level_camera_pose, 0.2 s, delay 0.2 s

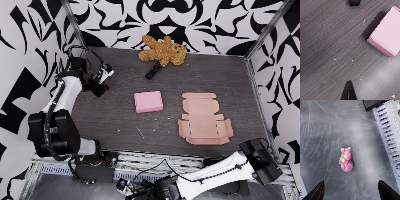R -39 725 -34, -40 91 -12, 39 28 88, 80. L -213 691 457, 41 83 39, 71 -2 -70, 0. Camera 840, 1 87 49, 100 -1 0
R490681242460591488539528588080 L447673364541583539571498430000

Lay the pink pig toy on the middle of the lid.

R490685239465593489551529581080
